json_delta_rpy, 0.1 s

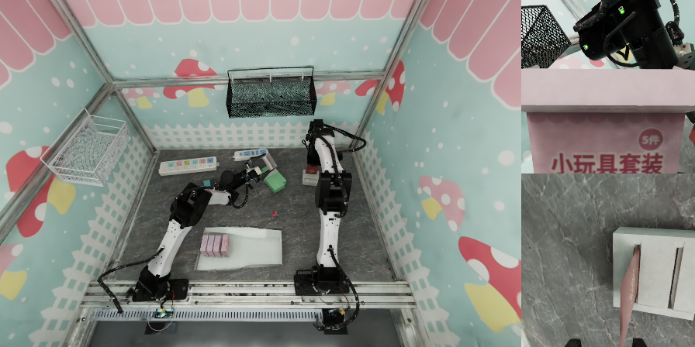R 509 -346 119, 26 -10 -96, -94 19 -27, 28. L 466 -123 181, 35 -87 35, -61 -50 -62, 65. Camera -152 -93 922, 60 0 -80, -3 -100 -2

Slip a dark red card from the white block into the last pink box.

{"right": {"position": {"x": 0.6, "y": -0.3, "z": -1.6}}, "left": {"grip": 0.65}}
